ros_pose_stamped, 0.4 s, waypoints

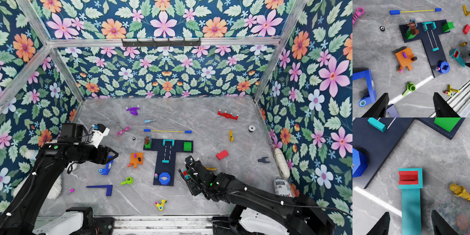R 176 -138 57, 44 26 -86, 50 -86 0, 57. L 246 219 183, 38 -50 -78, -39 -85 36, 61. Camera -119 -67 883, 62 1 -78, 0 -100 -1
right_pose: {position: {x: 0.1757, y: -0.1377, z: 0.0571}, orientation: {x: -0.932, y: -0.251, z: -0.254, w: 0.069}}
right_gripper: {position: 0.0566}
left_pose: {position: {x: 0.2459, y: 0.2186, z: 0.1829}, orientation: {x: 0.931, y: -0.150, z: 0.240, w: 0.232}}
left_gripper: {position: 0.0611}

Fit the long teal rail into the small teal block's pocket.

right_pose: {position: {x: 0.1757, y: -0.1377, z: 0.0571}, orientation: {x: -0.932, y: -0.251, z: -0.253, w: 0.069}}
left_pose: {position: {x: 0.2460, y: 0.2545, z: 0.1831}, orientation: {x: 0.949, y: -0.026, z: 0.244, w: 0.199}}
left_gripper: {position: 0.0618}
